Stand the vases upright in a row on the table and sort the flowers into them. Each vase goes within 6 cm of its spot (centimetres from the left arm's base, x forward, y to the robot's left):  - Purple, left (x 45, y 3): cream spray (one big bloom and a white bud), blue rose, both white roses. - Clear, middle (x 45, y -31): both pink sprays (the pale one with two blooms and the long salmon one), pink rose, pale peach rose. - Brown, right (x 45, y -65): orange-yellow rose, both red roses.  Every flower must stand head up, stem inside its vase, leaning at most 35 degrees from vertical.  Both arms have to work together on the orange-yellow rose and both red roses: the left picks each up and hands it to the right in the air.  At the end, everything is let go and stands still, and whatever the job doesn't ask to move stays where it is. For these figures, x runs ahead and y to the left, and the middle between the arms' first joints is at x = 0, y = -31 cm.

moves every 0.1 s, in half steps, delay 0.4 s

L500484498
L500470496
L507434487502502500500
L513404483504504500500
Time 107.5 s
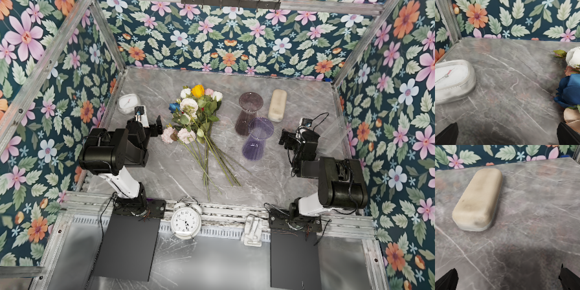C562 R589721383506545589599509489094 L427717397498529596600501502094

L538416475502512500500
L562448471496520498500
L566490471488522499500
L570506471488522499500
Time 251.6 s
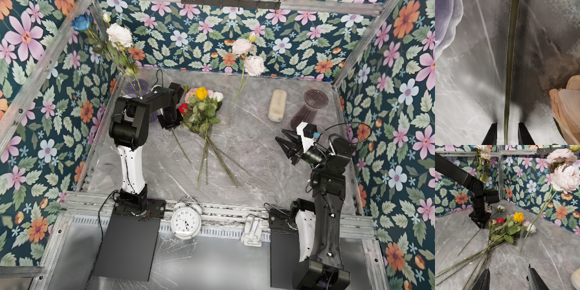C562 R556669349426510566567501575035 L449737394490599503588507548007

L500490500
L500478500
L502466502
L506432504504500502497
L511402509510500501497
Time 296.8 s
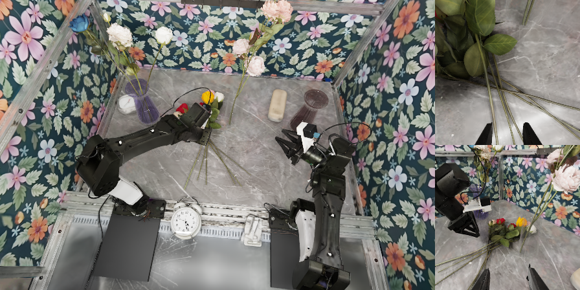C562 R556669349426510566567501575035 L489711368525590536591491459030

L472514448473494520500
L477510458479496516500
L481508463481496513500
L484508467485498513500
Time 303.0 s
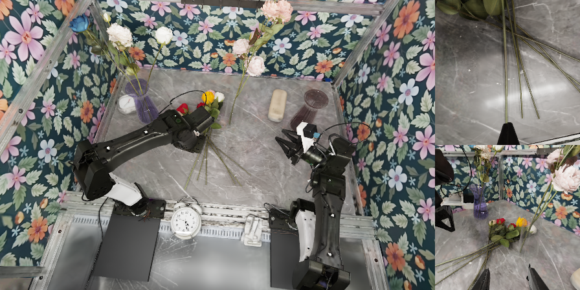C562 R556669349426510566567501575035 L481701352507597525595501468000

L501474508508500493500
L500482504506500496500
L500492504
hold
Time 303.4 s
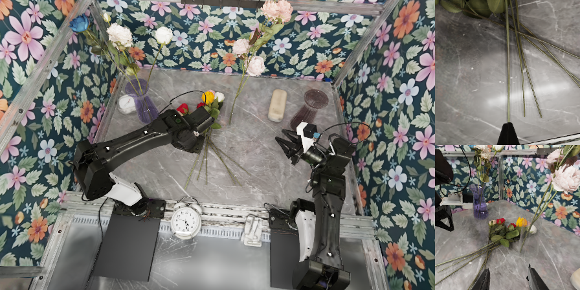C562 R556669349426510566567501575035 L481699352507596526595501468000

hold
hold
hold
L500522500494500502524
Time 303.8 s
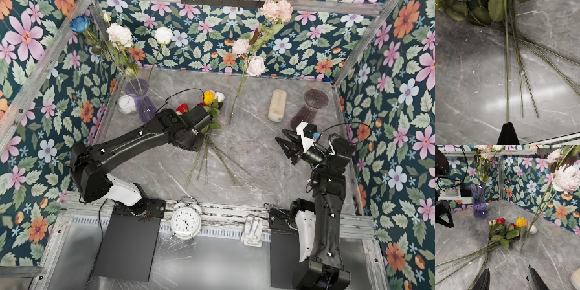C562 R556669349426510566567501575035 L481697353509595528595500469000

L500540500488500505524
L502568498480500507516
L502594496473500508500
L501610492469502508500
L503586490474504504500
L505576490478504502500
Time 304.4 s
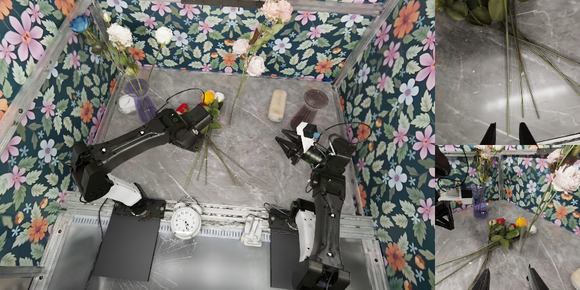C562 R556669349426510566567501575035 L481699353507596527595501469023

L505568490480504499500
L501572490480502501500
L499570488480502503500
L499560488482502501500
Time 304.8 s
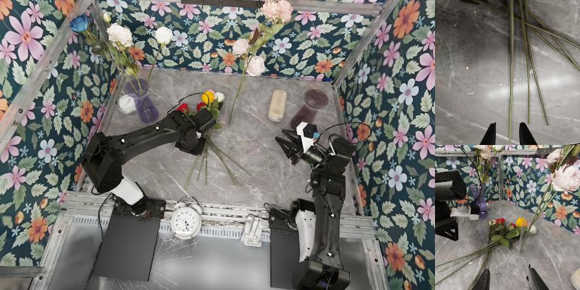C562 R556669349426510566567501575035 L480712353502599515595503470023

L499550486484502501500
L497546486486502501500
L497542484488502501500
L495542484488502501500
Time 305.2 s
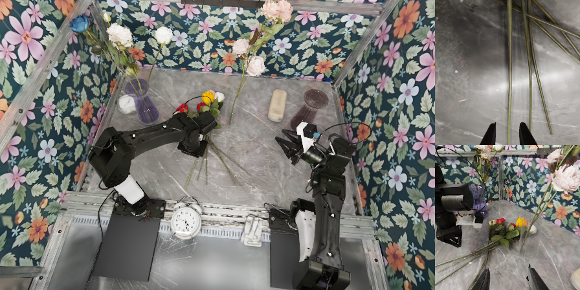C562 R556669349426510566567501575035 L481720353501600509595502469023

L493540484488500501500
L493540484488500501500
L491536485488500501500
L491530483488502501500
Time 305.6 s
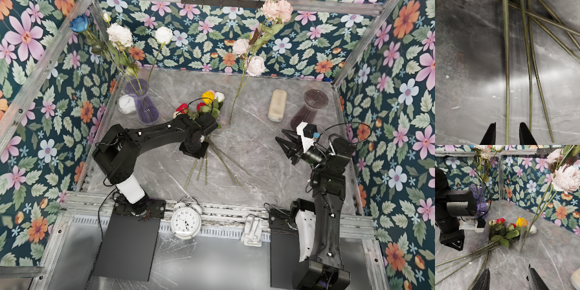C562 R556669349426510566567501575035 L482724354501600507595502469023

L491526483488502501500
L491524483490502501500
L491524483490500503500
L491524481488500503500
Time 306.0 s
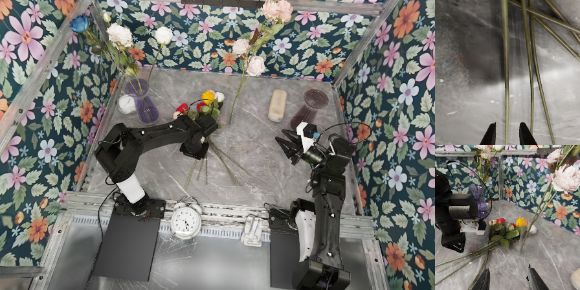C562 R556669349426510566567501575035 L482726354501600507595501469023

L493518484490500503500
L495510490494500500500
L496504494
hold
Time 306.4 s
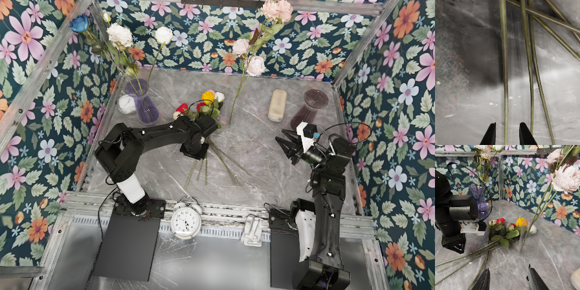C562 R556669349426510566567501575035 L482727353501600505595500469023

hold
hold
hold
hold
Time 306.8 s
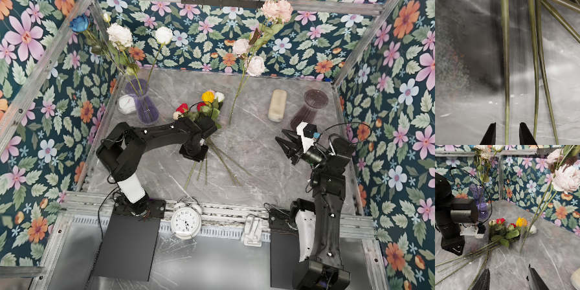C562 R556669349426510566567501575035 L481729352501600502595500469023

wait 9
L502504502
L502508504
L504512504
L502518504
L502522502
L500522502
L500524500
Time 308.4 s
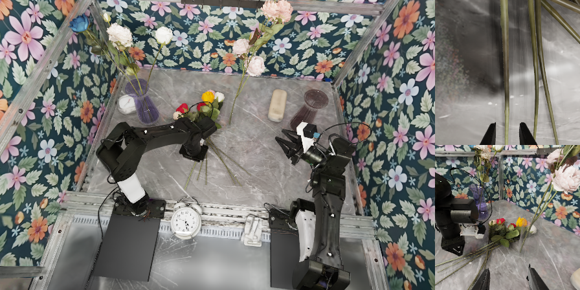C562 R556669349426510566567501575035 L481729352502600503595499469023

L500528500
L498532498496500504500
L498534498496500504500
L498532500496500504500
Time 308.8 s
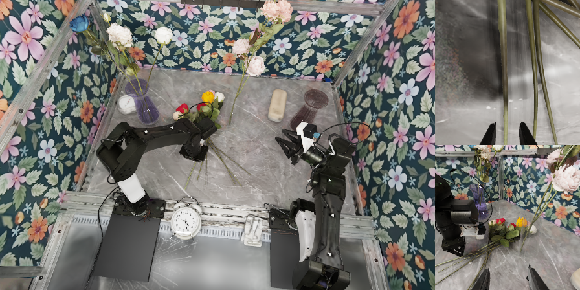C562 R556669349426510566567501575035 L482730353503600504595498469023

L498532500
L498532500
L498532498
L498530498
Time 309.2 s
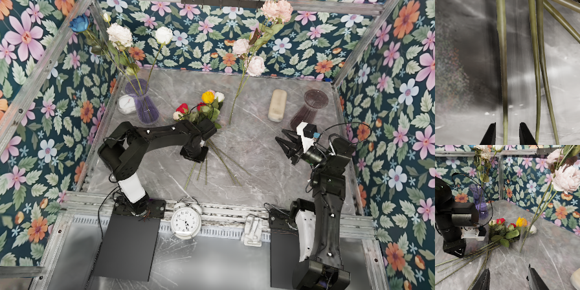C562 R556669349426510566567501575035 L481733352503600504595499469023

L498530500
L498524500
L498520498
L498516498
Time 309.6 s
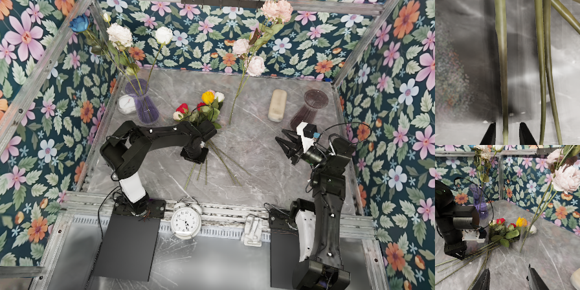C562 R556669349426510566567501575035 L481736353502600504595499469023

L498516496
L496516496496500504500
L496516496496500504500
L496514496
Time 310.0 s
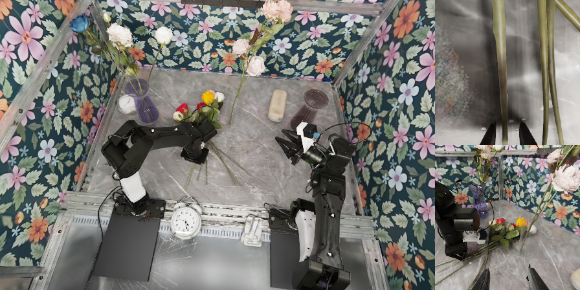C562 R556669349426510566567501575035 L482737353503600504595499469023

L500500500500500500500
hold
L500498500
L500496500
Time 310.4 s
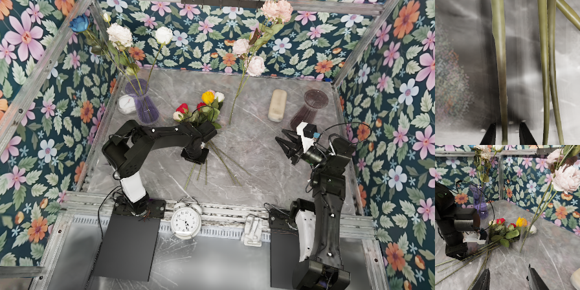C562 R556669349426510566567501575035 L482737353503600504595499469023

L500494500
L500492500
L500490498
L500490498
L500492500500500500477
L500492498500500500477
L500490500500500500492
L502492500
L502492500
L502492500
L502480500
